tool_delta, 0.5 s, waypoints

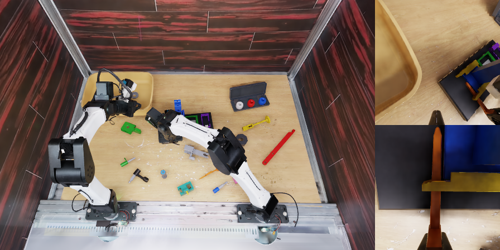R -83 943 454, -1 98 22, 99 -1 11, 12. L -225 828 563, 55 67 50, 82 -30 -49, 0. Camera 981, -1 87 49, 100 1 0

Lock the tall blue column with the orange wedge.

R527502504500504501495 L500500500
